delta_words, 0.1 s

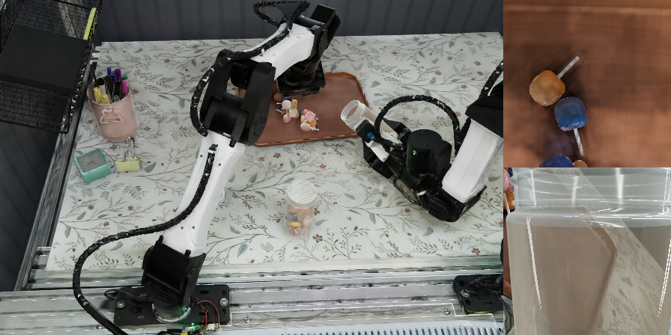R 264 789 755, -31 19 93, 64 -68 35, 53. L 98 797 891, -6 91 40, 99 -1 17, 34. Camera 861, 0 77 64, 100 0 0

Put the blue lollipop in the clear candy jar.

R right 0 tipaway 0 close 40 L left 4 down 1 away 5 tipaway 2 tipleft 2
